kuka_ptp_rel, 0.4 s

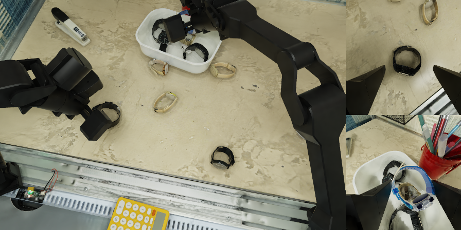R joints -18 135 114 -22 -2 -1, 507 13 113, 57 47 -67, 63 -78 -1, 64. L joints 11 68 36 -33 -3 -7, 197 192 80, 35 -25 -90, -60 -80 0, 86. Camera -102 -64 710, 45 9 -89, 19 -98 0

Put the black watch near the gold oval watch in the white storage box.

R: PTP_REL {A1 -0.04, A2 1.67, A3 -3.24, A4 4.29, A5 -0.25, A6 -0.13}
R: GRIP(24.0)
L: PTP_REL {A1 0.52, A2 10.23, A3 -3.23, A4 13.60, A5 -0.04, A6 0.61}
L: GRIP(86.0)
